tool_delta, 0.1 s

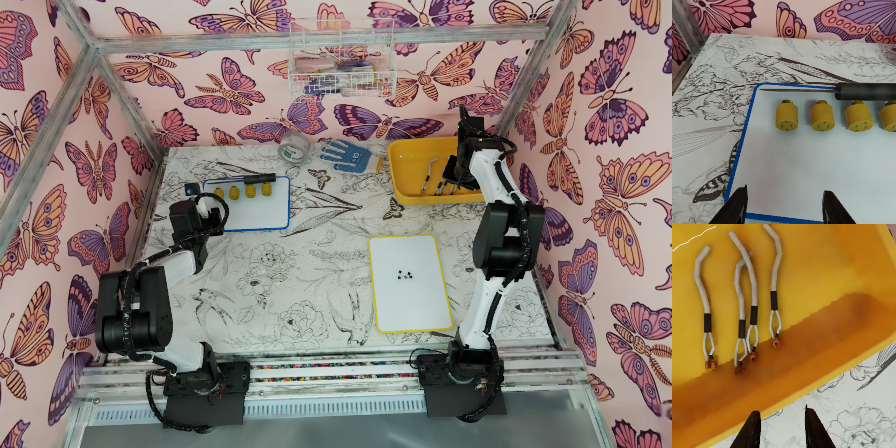R 344 844 640, 19 92 35, 90 -2 -43, 27. L -363 868 558, -10 52 85, 99 -1 12, 48. Camera 974, -1 86 51, 100 1 0

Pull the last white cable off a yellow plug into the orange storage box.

R506498493499504501501 L500500500500500500499
